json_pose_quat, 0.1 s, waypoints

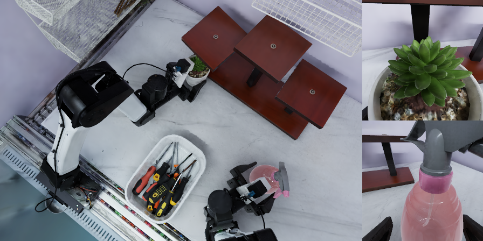R 324 -178 66, 91 -40 -12, -40 -92 2, 91. L 507 185 48, 95 -24 -20, -25 -97 0, 92. Camera 148 -5 759, 26 17 -95, 57 -82 0
{"right": {"position": [0.324, -0.178, 0.066], "rotation": [0.143, 0.733, -0.145, 0.649], "gripper": 0.091}, "left": {"position": [0.507, 0.185, 0.048], "rotation": [0.076, 0.769, -0.097, 0.627], "gripper": 0.092}}

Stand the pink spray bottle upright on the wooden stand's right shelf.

{"right": {"position": [0.324, -0.178, 0.067], "rotation": [0.139, 0.732, -0.148, 0.650]}, "left": {"rotation": [0.075, 0.767, -0.099, 0.629]}}
